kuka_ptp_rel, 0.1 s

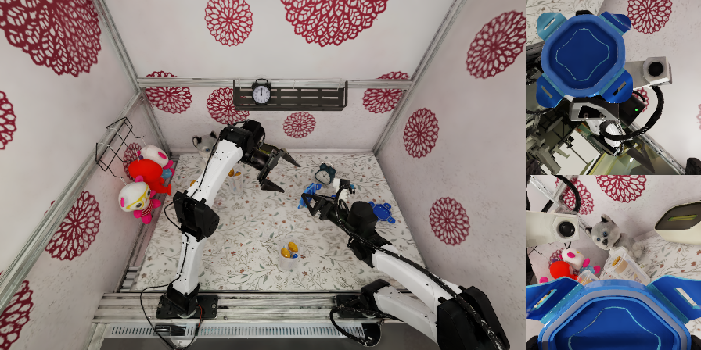R joints 21 59 24 28 -20 43, 296 -118 247, 73 68 -9, 45 -57 -69, 85. L joints -28 127 141 -90 69 -53, 313 -32 334, -34 -86 -37, 46 -50 73, 93. Camera -130 53 879, 64 0 -77, 0 -100 0

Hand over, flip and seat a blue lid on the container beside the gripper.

R: PTP_REL {A1 0.40, A2 0.34, A3 0.04, A4 0.94, A5 -0.26, A6 0.48}
R: GRIP(74.9)
L: PTP_REL {A1 -0.05, A2 -0.12, A3 -0.14, A4 0.18, A5 -0.22, A6 -0.06}
